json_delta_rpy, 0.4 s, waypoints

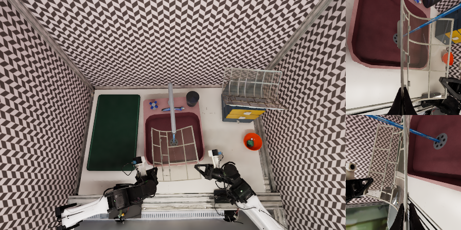R 154 -95 186, 34 87 -35, 14 -41 -90, 5. L 141 115 237, 59 -41 -70, 14 -80 58, 1. Camera 89 27 1150, 35 0 -94, -1 -100 0

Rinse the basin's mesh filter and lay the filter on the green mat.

{"right": {"position": {"x": 54.1, "y": 7.0, "z": -2.7}, "rotation": {"roll": -0.4, "pitch": 1.5, "yaw": 0.5}, "grip": 0.00}, "left": {"position": {"x": 54.5, "y": 5.0, "z": -3.7}, "rotation": {"roll": -0.4, "pitch": 1.0, "yaw": 0.5}, "grip": 0.00}}
